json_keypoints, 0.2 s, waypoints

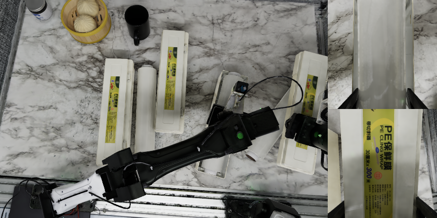R 251 -375 155, 33 -8 -94, -22 -98 0, 83. L 292 -183 73, 47 -11 -88, -22 -98 1, 62. Camera 143 -1 780, 21 2 -98, 7 -100 0
{"right": {"points": [210.9, -365.9, 267.4, 262.1, -325.2, 154.5, 239.9, -425.3, 154.8]}, "left": {"points": [236.3, -170.1, 178.4, 283.3, -223.4, 73.4, 301.4, -143.6, 72.9]}}

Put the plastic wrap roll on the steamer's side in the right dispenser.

{"right": {"points": [210.9, -365.9, 267.5, 260.8, -331.6, 154.6, 241.4, -418.9, 154.9]}, "left": {"points": [237.1, -169.8, 176.1, 282.7, -228.4, 70.8, 303.5, -136.9, 70.7]}}
